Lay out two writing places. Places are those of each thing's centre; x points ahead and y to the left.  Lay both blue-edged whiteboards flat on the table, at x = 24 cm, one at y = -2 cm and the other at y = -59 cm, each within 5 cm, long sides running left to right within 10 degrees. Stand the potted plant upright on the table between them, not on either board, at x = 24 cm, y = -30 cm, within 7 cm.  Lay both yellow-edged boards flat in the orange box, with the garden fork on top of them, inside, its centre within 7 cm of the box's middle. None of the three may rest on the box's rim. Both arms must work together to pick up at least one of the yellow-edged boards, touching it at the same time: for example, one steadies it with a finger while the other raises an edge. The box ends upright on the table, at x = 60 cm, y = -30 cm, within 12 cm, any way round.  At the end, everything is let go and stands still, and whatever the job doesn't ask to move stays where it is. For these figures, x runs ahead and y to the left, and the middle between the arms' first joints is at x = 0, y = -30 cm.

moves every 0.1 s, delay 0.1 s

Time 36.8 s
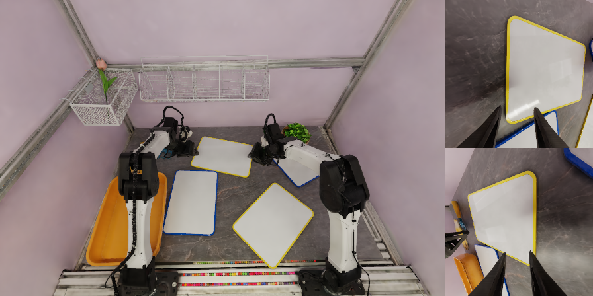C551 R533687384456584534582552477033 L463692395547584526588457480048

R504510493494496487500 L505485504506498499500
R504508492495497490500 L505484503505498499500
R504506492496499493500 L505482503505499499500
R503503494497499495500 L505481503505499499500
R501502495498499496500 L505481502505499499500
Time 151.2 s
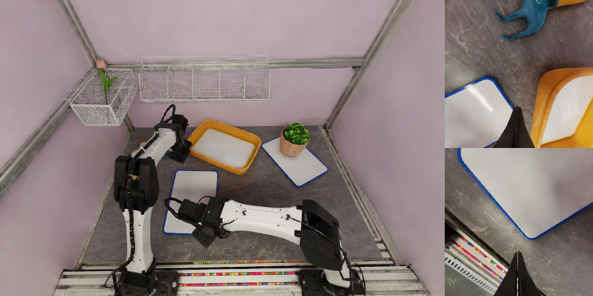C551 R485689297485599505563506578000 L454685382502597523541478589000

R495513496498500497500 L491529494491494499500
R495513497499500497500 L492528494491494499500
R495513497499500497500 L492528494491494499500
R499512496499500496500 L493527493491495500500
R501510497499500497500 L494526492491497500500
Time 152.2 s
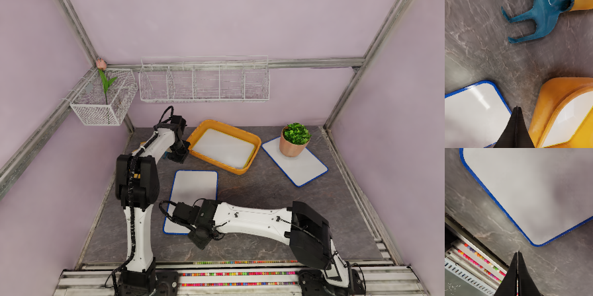C551 R482691297487599504562505578000 L453689383503598520534480592000

R502505499 L496514494495499501500
R501502499 L498504497
hold
hold
hold
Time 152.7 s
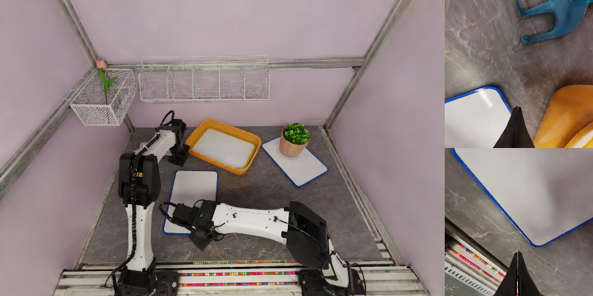C551 R483692296489599504563504578000 L452693381502599515533485593000

hold
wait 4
R499508499 L500508497
R499514498 L499514495
R499517498 L499517494
R500519498 L499516496
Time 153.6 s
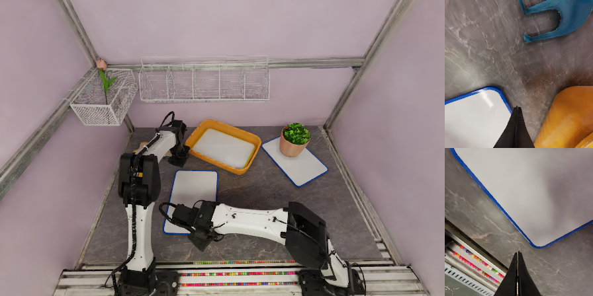C551 R482694296489599504563504578000 L452696379502599513533487593000

R500517499 L500512501
R500515500 L500511502
R500513500 L500510501
R501513500 L500511500
R501513500 L499513499
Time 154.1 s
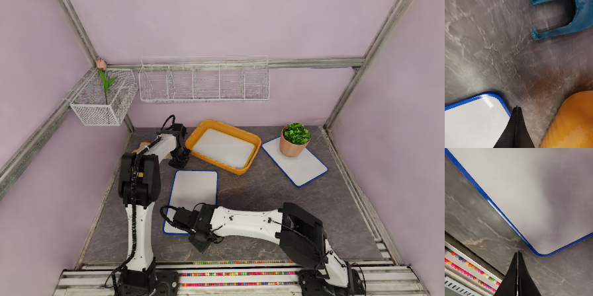C551 R482698296489599504563504578000 L452698380502599515533485593000

R501512500 L499514498
R501511500 L499514497
R502510500 L499513497
R502509500 L499511497
R502508499 L499510497
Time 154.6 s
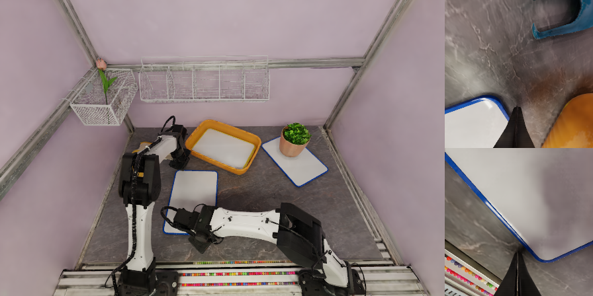C551 R482700296488599504563504578000 L452700380503599516533484593000

R502506500 L499509497
R503506499 L499509497
R503506499 L499509496
R503506499 L499508497
R502504500 L499505498
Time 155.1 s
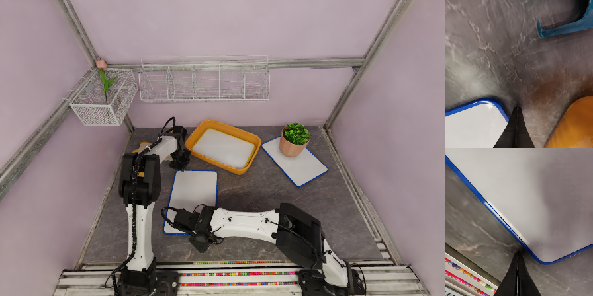C551 R482701296489599504563504578000 L452702379502599515533485593000

R501502500
R501502500
R501502500
R501503500
R501503500
R501503500
R501502500
R501502500
R501502500
R501502500
R501502502 L499503498
R501501505 L499504495
R502501506 L498504492
R503502508 L497504490
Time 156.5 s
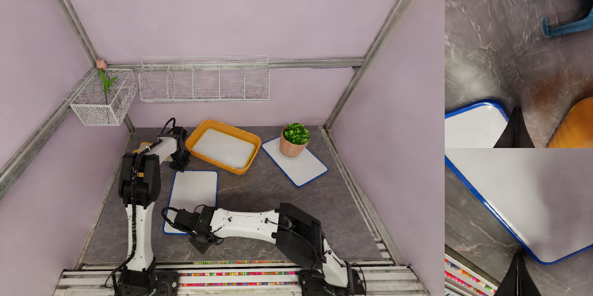C551 R482701296489599504563504578000 L452702379502599517533483593000

R504502508 L494504487
R506502509 L491503485497501501500
R509503510 L487504481495501501500
R511503511501500500500 L484503478494502501500
R514504511 L479504475493502502500
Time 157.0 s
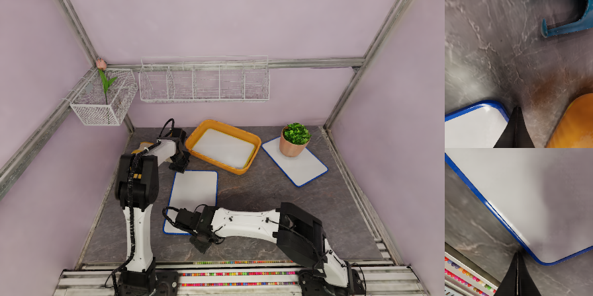C551 R482701296486599502562507578000 L451701379504598522534478592000

R517504512502501499500 L476504472492502503500
R520504513502502498500 L476504471491503503500
R522504513502502496500 L476504470491503504500
R524503515502502495500 L476504469490503504500
R526504515502502494500 L476504467490503504500
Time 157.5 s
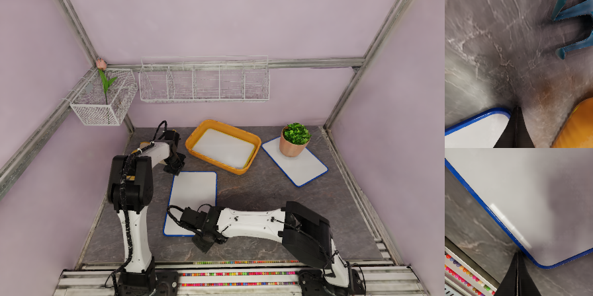C551 R483701296480598502561511578000 L445701375504597522536478591000

R528504516503502494500 L476504467490503504500
R528504516503502493500 L476504465490503504500
R528503517503502493500 L477504464489504504500
R528503517503503492500 L479504463489504504500
R528503518503503493500 L481504462489504504500
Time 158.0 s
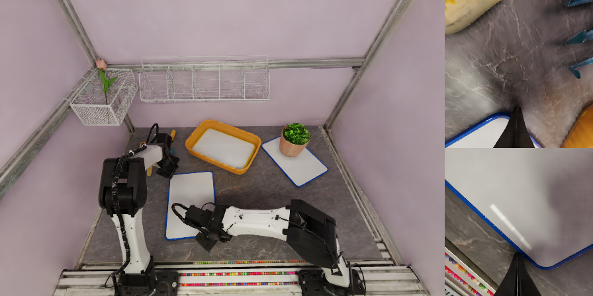C551 R486701297479598502561512578000 L438701371502598522538479590000

R528503519503503493500 L481504461488504503500
R528503520504503493500 L483504461488504503500
R526503520504503493500 L484504460488504502500
R526503520504502493500 L484504459488504502500
R525502521504502493500 L485504458487504502500
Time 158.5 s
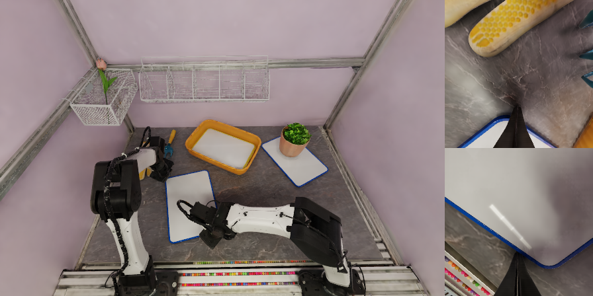C551 R489701299479598502562512578000 L432701366500598521541480589000

R525502522504503493500 L486504459487504501500
R524502523505503493500 L488505458487504501500
R522502520505503493500 L492504462488504500500
R521502520505503494500 L492504463488504500500
R521502520505502494500 L493504464488503500500
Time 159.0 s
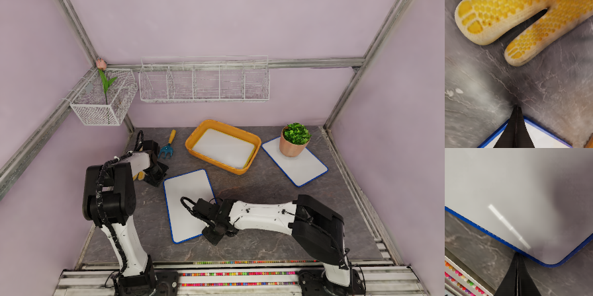C551 R491701302479598503563512577000 L427701361499598520544483588000

R521502520504502494500 L492504464488503500500
R520502519504502494500 L494504467488502500500
R519502518504503494500 L494504468489502501500
R518502517504502494500 L494504468489502501500
R518502517504502494500 L493504466489502501500
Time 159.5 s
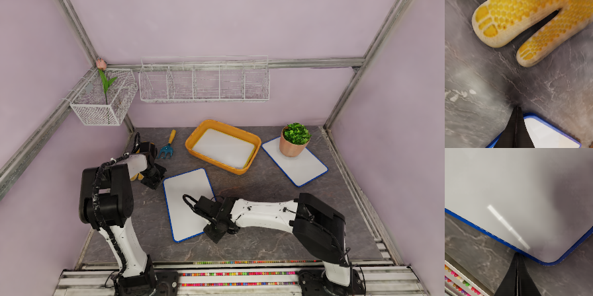C551 R492701304479598503563511577000 L426701358499598519545483588000

R518502518504503494500 L492505467489502500500
R517502518504503494500 L494504469489502500500
R517502516504503494500 L495504471489501500500
R516502514504502495500 L497504473489501501500
R515502513504502495500 L497504473489501501500
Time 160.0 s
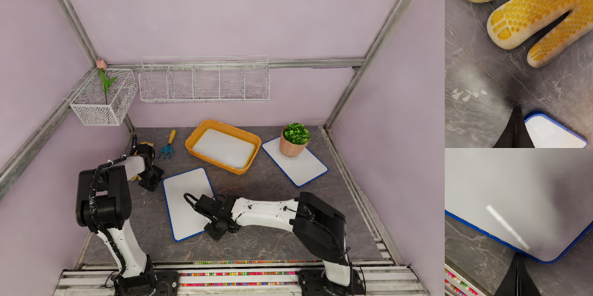C551 R492701305479598504563511577000 L424701356500598518547484587000

R515502513504502495500 L497504473489500500500
R515502513504502494500 L497504473489500500500
R515502513504502494500 L498504475490500500500
R515502513504502494500 L500504478491500500500
R515502513503502495500 L501504480491500500500
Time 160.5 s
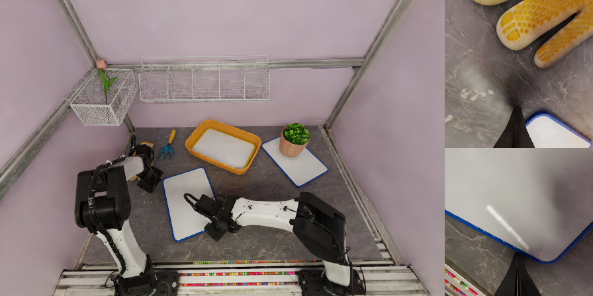C551 R492701305479598504563511577000 L423701354499599517547486587000

R515502513503502495500 L502504481491500499500
R515502512503502495500 L502504481492500499500
R513502510503502495500 L502504482492500499500
R511502507502502495500 L503504485493500499500
R509502504501501496500 L503504487494500499500
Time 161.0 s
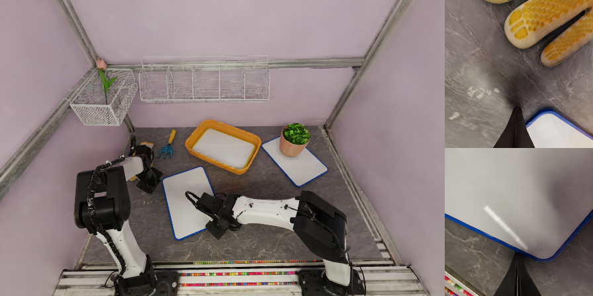C551 R494701308481598507564507576000 L423701352498599514547489588000

R506501501 L503504489495500499500
R504501500 L503504491495500499500
R503501499 L504504491496500498500
R503501499 L504503492496500498500
R503501499 L504503493496500498500
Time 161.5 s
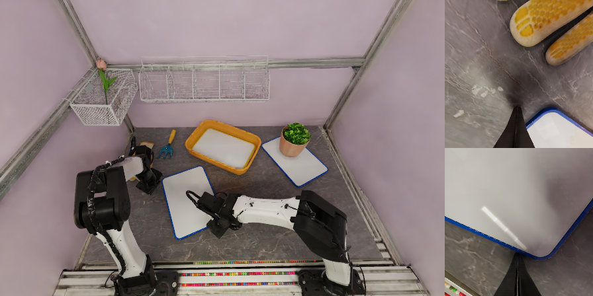C551 R495701309482598508565506576000 L423701351498599513547490588000

R503501499 L504503493496500498500
R503501499 L504503493496500498500
R503501499 L504503494497500498500
R503501499 L504503496
R503501499 L504503497
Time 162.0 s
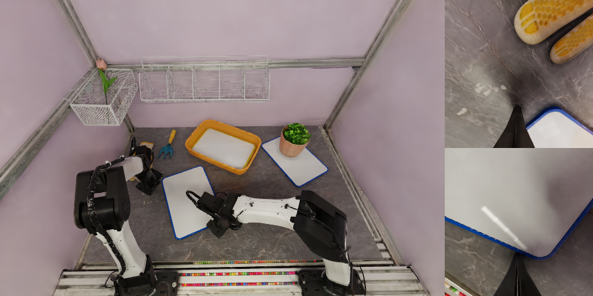C551 R495701309482598508565506576000 L423701350498599511547491588000

R503501499 L503503497
R503501499 L504503497
R503501499 L504503497
R503501499 L504503497
R503501498 L504503497
R503501499 L503503497
R503501499 L504503497
R503501499 L504503497
R503501499 L501497510
R503501498 L498490523497500498500
R503501499 L497486537
R503501499 L496482549
R503501498 L503480557507500499500
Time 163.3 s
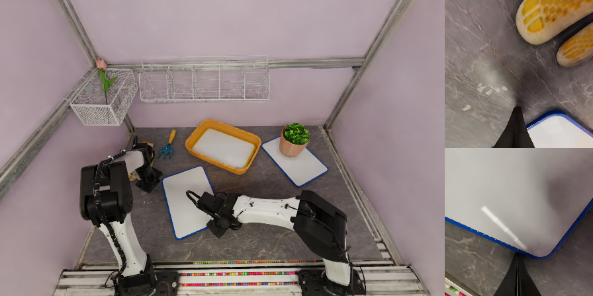C551 R495701309482598508565506576000 L422702352499600498547502588000

R503501498 L511478560509500499500
R503501499 L524481555510500499500
R503501499 L533484549510500499500
R503501498 L529487538509499499500
R503501499 L526489536510498498500
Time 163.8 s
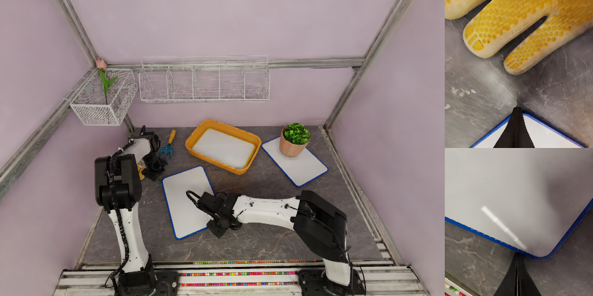C551 R495701309482598508565506576000 L428700363499600496549504587000

R503501498 L524490534511497498500
R503501498 L523491535512497498500
R503501498 L519491535512498498500
R503501498 L520493535512499498500
R503501499 L519496534512499497500
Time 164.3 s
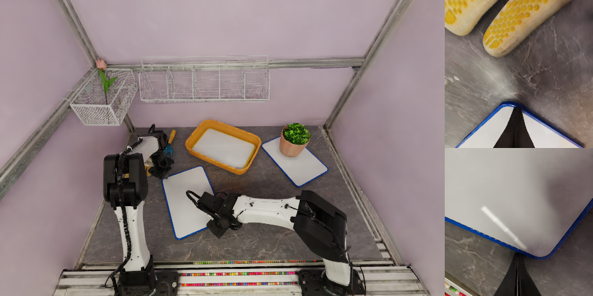C551 R495701309482598508565506576000 L432700364498600494547507588000

R502501499 L519497534512499497500
R503501498 L520498534512499496500
R503501498 L520501534512499496500
R502501498 L518504533513500495500
R502501498 L517505533513500495500
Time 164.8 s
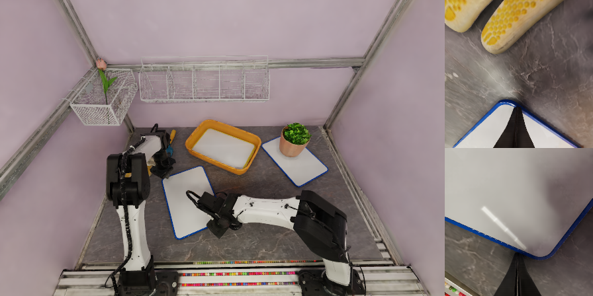C551 R495701309482598508565506576000 L433700365495600493546509588000

R502501498 L517507533513500494500
R503501498 L518508532513500494500
R502501498 L518508532512500494500
R502501498 L518508532512500494500
R502501498 L518508532512500494500
R502501499 L518508532512500494500
R502501498 L518508532512500494500
R502501498 L518508532512500494500
R502501498 L518508532512500494500
R501501498 L517508532512500494500
R500501498 L518508532512500494500
R500501498 L518508532512500494500
R500501498 L518508532512500494500
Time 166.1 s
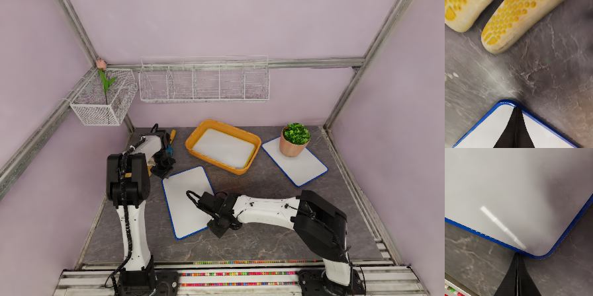C551 R496701309483598509565504576000 L433700365495600493546509589000

R499501497 L518508532512500494500
R498501497 L518508532512500494500
R498501497 L500500500500500500500
R498501497
R498501497 L502501502
R498501497 L504501503
R498501497 L504494503
R498501497 L504487503
R498501497 L505479505
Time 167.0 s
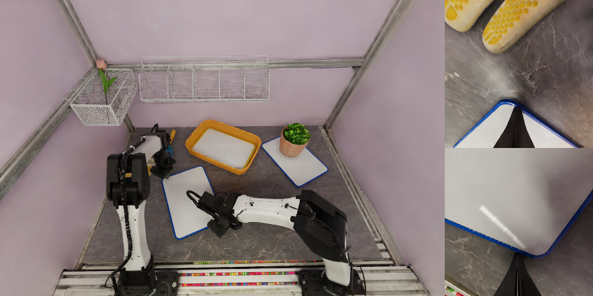C551 R496701310484598509565504576000 L433700362495599488546513588000

R498501498 L507471517507500498500
R499501498 L512471534514500496500
R499501498 L518474546520500495500
R499501498 L522480551522500494500
R499501498 L524484553523500492500
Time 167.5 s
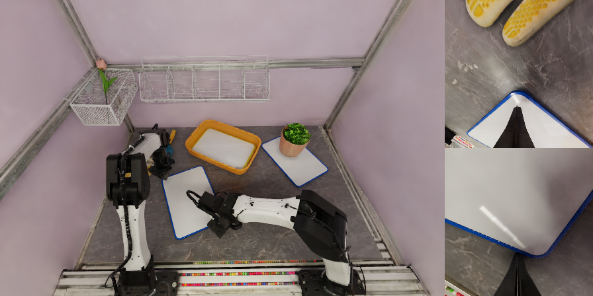C551 R496701310484598509565504576000 L433696361495599485546515588000

R499501498 L522488551522500492500
R499501498 L519492546520500493500
R499500498 L515496541518499494500
L514499537516499495500
L513503534515499495500
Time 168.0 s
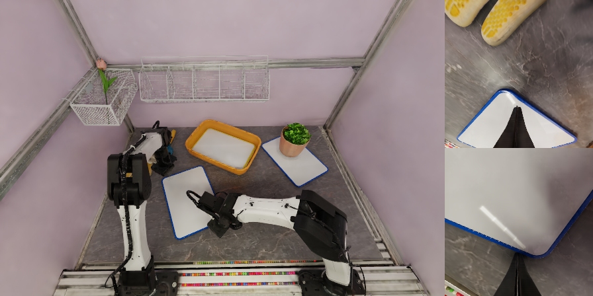C551 R496701310484598509565504576000 L435696366497600493546508588000

L513505532514499495500
L513506532514499495500
L513504534514500495500
L514501534514500495500
L513502534514500495500
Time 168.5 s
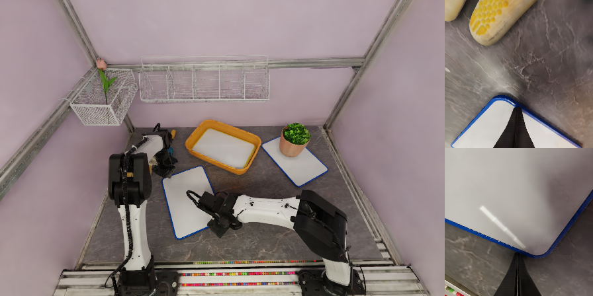C551 R496701310484598509565504576000 L435700365497600492546508588000

L513505534514500495500
L513506533514500495500
L513507533514500495500
L513509532513500495500
L513509533513500495500
L513509533513500495500
L513509533513500495500
L513509533513500495500
L514509533513500495500
L514509533513500495500
L513509533513500495500
L513509533513500495500
L513509533513500495500
L513509533513500495500
L513509533513500495500
L513509533513500495500
L513509533513500495500
L500500500500500500500
hold
L502501502
L503501503
L503491502
L503481502
L503472504
L504464514506500499500
L505464525512500498500
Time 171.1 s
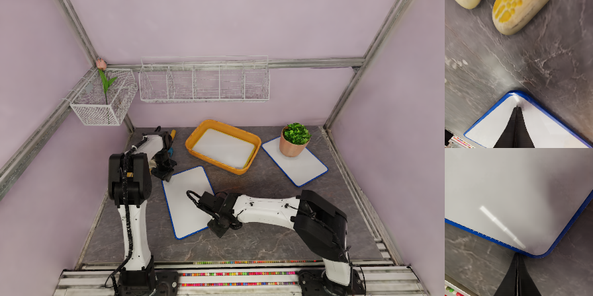C551 R496701310484598509565504576000 L435698359496598482546518587000

L506469530515500498500
L509476535518500497500
L511478541522500496500
L512478545524500496500
L513479546525500496500
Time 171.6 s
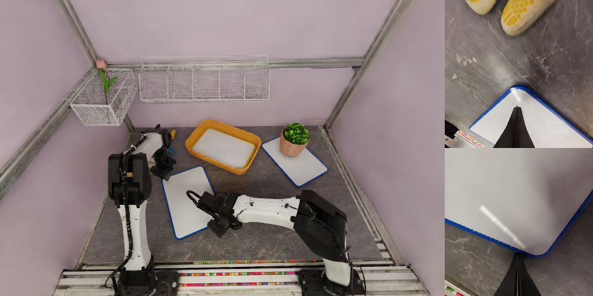C551 R496701310484598509565504576000 L435696360496598483546517587000

L514479546525500495500
L514480545525500495500
L514479546525500495500
L515479546524500494500
L515477546524500494500
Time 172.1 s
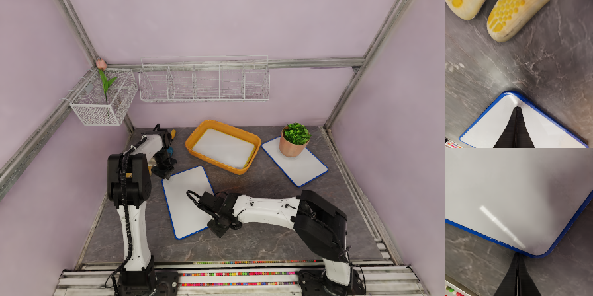C551 R496701310484598509565504576000 L435698363496599490546511588000

L515476542522500495500
L514475539521500495500
L514473538520500495500
L514472537519500495500
L514472537519500495500
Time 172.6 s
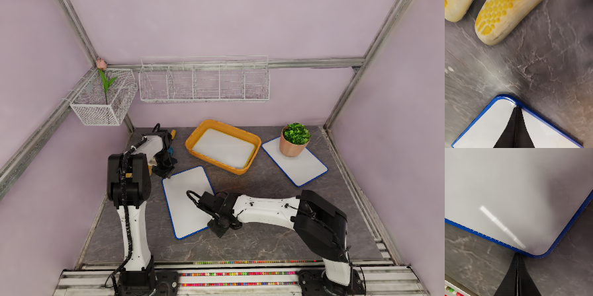C551 R496701310484598509565504576000 L435699365497600493546508588000

L513472536519500495500
L511474534518500496500
L507480529514500497500
L504490521509500498500
L501499511504500499500
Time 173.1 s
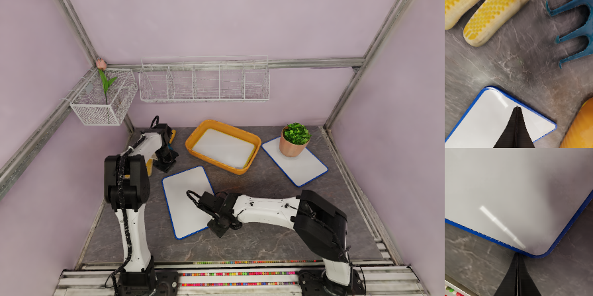C551 R496701310484598509565504576000 L438692373501600509546492588000

L500504503
L499505499
L499505498
L499505498
L499505498
L499505498
L499504498
L499504498
L500504498
L500504499
L498512497498499501500
L497518495
L497521493
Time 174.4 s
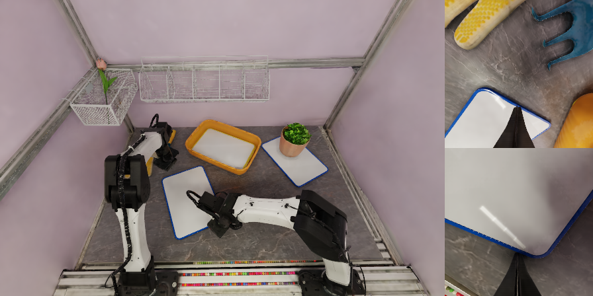C551 R496701310484598509565504576000 L439693374501600509546491588000

L497521494
L498517497
L498515500
L498511500
L498511499
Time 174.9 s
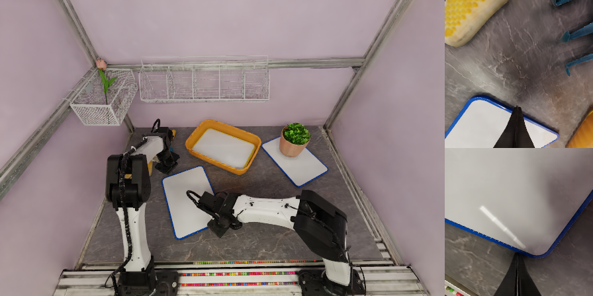C551 R496701310484598509565504576000 L439699373501600509546492588000

L498512497
L498513496
L498512496
L498510497
L498507497
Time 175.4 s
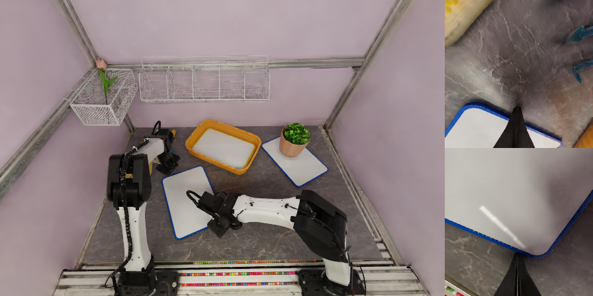C551 R496701310484598509565504576000 L439702373501600509546492588000

L498506497
L498506497
L498507497
L498506497
L498506497
L498506497
L498506497
L498506497
L498506497
L498506497
L498506497
L498506497
R495501497 L499507494
R490501496 L501508491
R487501496 L502508489
R485501495 L502509486497499501500
R484501497 L502508485497499501500
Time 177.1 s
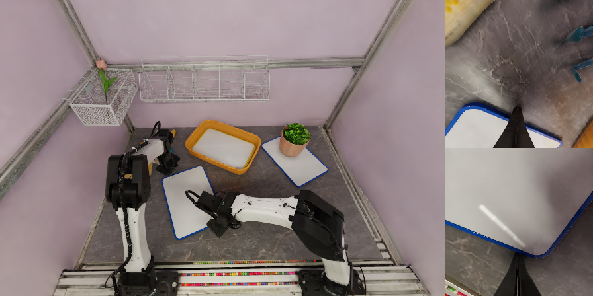C551 R496701310487599507566503575000 L439702373501599512546489588000

R483501499501499503500 L503508483496500501500
R483501500501499504500 L503509481495500501500
R482501502501499505500 L503509479494500501500
R482500503502499506500 L502509478493500501500
R482500504502499506500 L501509476492501500500
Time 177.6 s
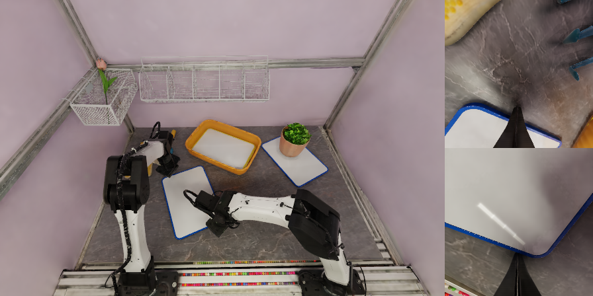C551 R496701310490599506566502575000 L439701373500599516545486588000

R483501504502499507500 L499509473491501500500
R484502505502499507500 L497508470491501500500
R486502506502499507500 L493509466490502500500
R487502507503499507500 L491509462489503501500
R489501508503499507500 L487509457488503501500
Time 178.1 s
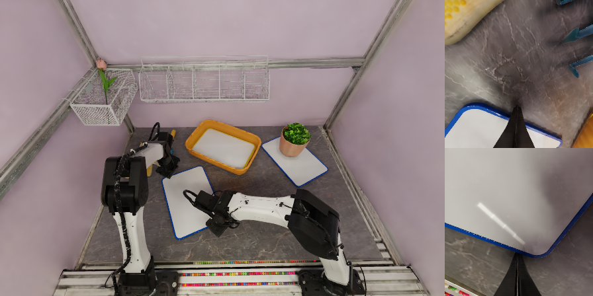C551 R496701310490599506566502575000 L438701372500598519546483587000

R490501508503499508500 L484509452486503501500
R490501509503500508500 L483509449486503501500
R492501511503500507500 L484509449485504501500
R492501513504500506500 L485509448486504501500
R493501515504500506500 L486509448485504500500
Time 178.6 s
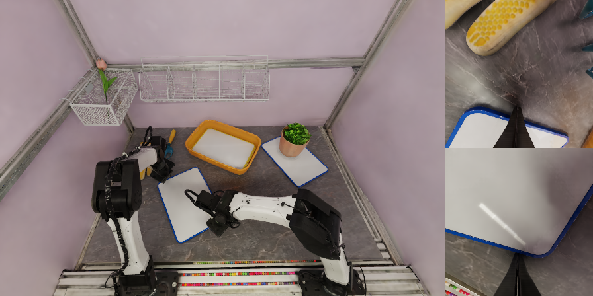C551 R496701310487599505566505575000 L432701365499598519547484587000

R494501517505500506500 L487509447485504500500
R494501519506501506500 L488509448485504500500
R494501521507501505500 L489509447485505500500
R494501523508501505500 L489509447486504500500
R494501526508501505500 L490509446485504500500
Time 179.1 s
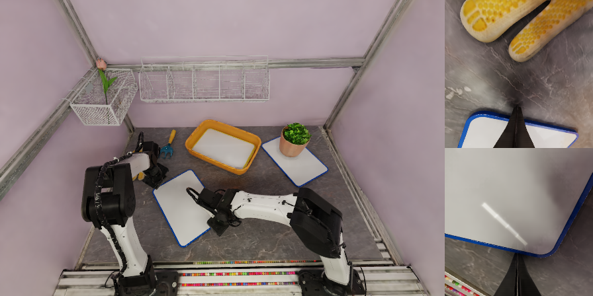C551 R496701309485599502565508575000 L427701357498598517550486586000

R494501528509502504500 L491509447485504499500
R493501531510502504500 L492508447485505499500
R493500533511502504500 L492508446485505499500
R492500536511503504500 L492508445485504499500
R491500538512503504500 L493508446486504499500
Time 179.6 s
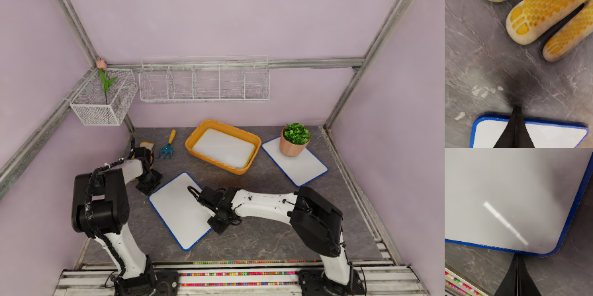C551 R496701310484599499565511575000 L422701349497599516552488585000

R490500540513503504500 L494508447486504498500
R489500542514503504500 L494508448486504498500
R487500544514503504500 L495508449486505498500
R486500545514503505500 L495508449486505498500
R484500545515503505500 L495508448486505498500
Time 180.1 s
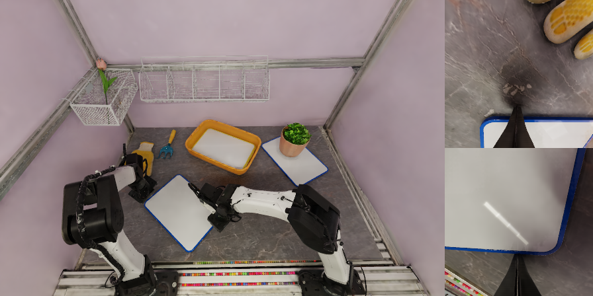C551 R496701313485599498565512575000 L417701341497599515554489583000

R500500500500500500500 L500500500500500500500
R500500500 L500500500
L501500502
R500500503
R499500502
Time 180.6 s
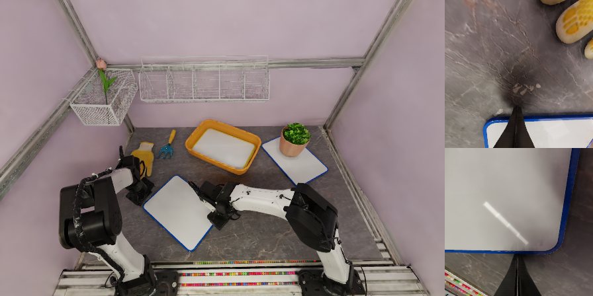C551 R496701313485599498566512575000 L416701340497599514554490583000

R499500502
R499500502
R499500502
R499500502
R499500502
R497499503 L502501500
R496497503 L503502499
R494497504 L505502498
